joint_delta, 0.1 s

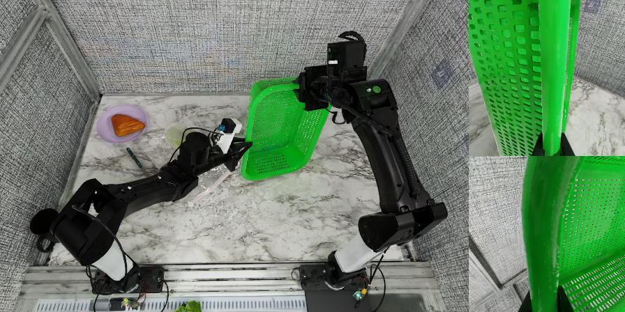R joints 13 95 113 -55 -10 93, 429 -174 376, 72 34 -60, -62 -8 -78, 16. L joints -39 95 51 34 18 -5, 347 -44 223, 53 -83 -16, -82 -55 15, 12. Camera -106 13 894, 52 -2 -85, -2 -100 2

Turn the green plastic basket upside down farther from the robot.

R441418438553409457484 L502516558472475646488
